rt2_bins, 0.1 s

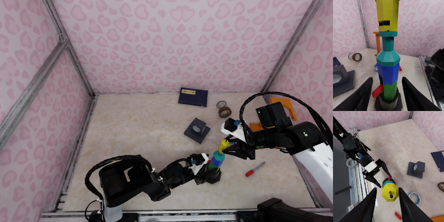R 202 -136 285, 21 66 -72, 95 -32 -2, 46. L 194 -100 151, 40 -92 -2, -92 -40 1, 62. Camera -108 85 871, 63 -1 -78, -1 -100 0

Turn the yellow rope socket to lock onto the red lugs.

0 128 128 128 128 128 128 132 129 126 128 128 128 128 87
